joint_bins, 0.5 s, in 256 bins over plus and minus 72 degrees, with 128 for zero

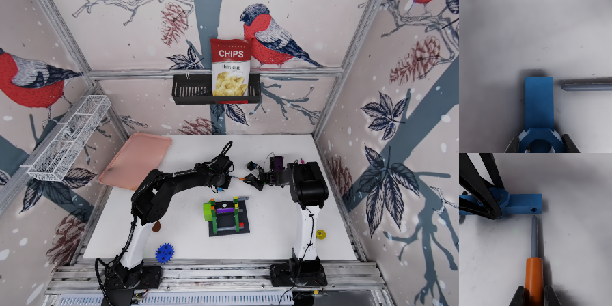R joints 4 125 62 6 -52 -48, 423 -141 13, 28 82 -50, 94 -34 -3, 13. L joints -41 129 92 -25 -9 -18, 414 -23 19, 45 -17 -88, -35 -94 0, 34. Camera -127 -58 881, 64 0 -77, -1 -100 -1

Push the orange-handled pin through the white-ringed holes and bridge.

122 105 133 89 129 120 0 128 128 128 128 128 128 0
